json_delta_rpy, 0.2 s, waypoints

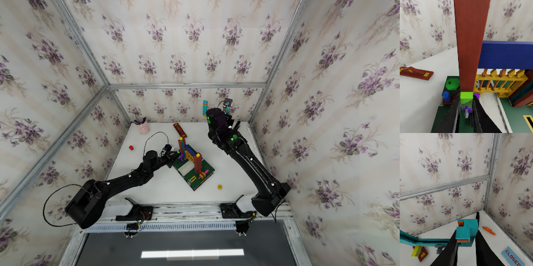R 364 -211 453, 91 -38 -17, -40 -91 -8, 22. L 307 66 165, 62 -73 -27, -76 -65 2, 16. Camera -128 -71 883, 65 -1 -76, -2 -100 0

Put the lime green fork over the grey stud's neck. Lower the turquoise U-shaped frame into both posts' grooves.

{"right": {"position": {"x": 0.7, "y": -0.1, "z": -2.4}, "rotation": {"roll": -0.3, "pitch": 0.5, "yaw": 0.0}, "grip": 0.00}, "left": {"position": {"x": -0.8, "y": 1.2, "z": -4.8}, "rotation": {"roll": 0.3, "pitch": 0.0, "yaw": 0.0}, "grip": 0.00}}
